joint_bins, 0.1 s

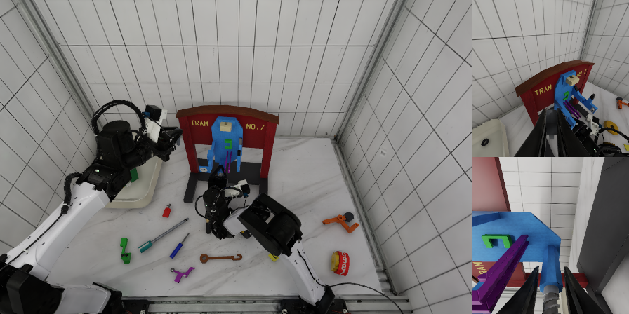R joints 48 128 64 64 55 89, 444 -10 126, 99 -10 0, 0 -1 -100, 35. L joints -20 79 75 -7 18 4, 406 109 374, 78 -60 -18, -61 -79 -1, 14. Camera -120 -62 880, 64 0 -76, 0 -100 0

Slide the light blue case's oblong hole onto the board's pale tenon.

129 127 128 128 129 128 94 128 128 128 128 128 128 0
